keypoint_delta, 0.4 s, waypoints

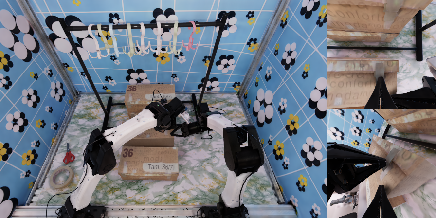R 43 742 454, -92 40 -5, 33 82 46, 0. L 6 727 496, 5 89 46, 100 -7 4, 0. Camera 879, -1 77 64, 100 1 0

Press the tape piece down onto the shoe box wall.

R501506498504513505507512505 L500516500501499500501499500
